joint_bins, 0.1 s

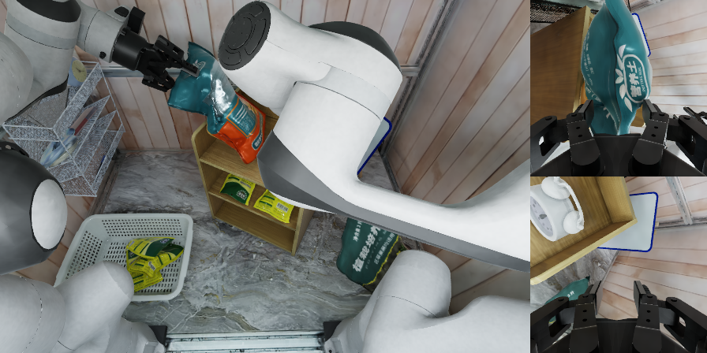R joints 57 -45 -2 -134 -43 80 -31, 302 -197 522, 45 -50 -74, 42 -61 67, 36. L joints 42 -17 -34 -115 -64 86 -18, 481 121 515, -1 -84 -55, -19 -54 82, 55. Camera -120 -48 890, 63 -2 -78, -2 -100 0

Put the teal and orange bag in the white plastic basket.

127 129 126 132 129 126 125 108 128 126 131 134 127 122 122 44
